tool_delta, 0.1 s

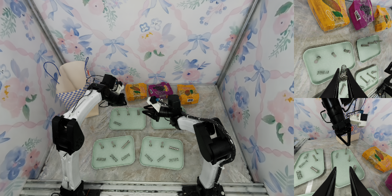R -34 706 504, -94 21 29, 29 -1 96, 31. L -165 723 568, 42 86 30, 91 -37 -21, 17. Camera 878, -3 76 64, 100 3 0

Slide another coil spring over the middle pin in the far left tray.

R482497499501495504501 L515470508501501487483
